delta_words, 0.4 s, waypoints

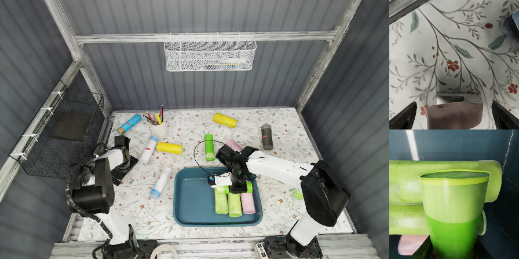R 155 824 346, 0 100 1, 0 -1 100, 40. L -358 869 445, -30 94 17, 47 -1 88, 94. Camera 893, -1 78 63, 100 2 0

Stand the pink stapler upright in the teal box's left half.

R close 18 L down 1 close 4
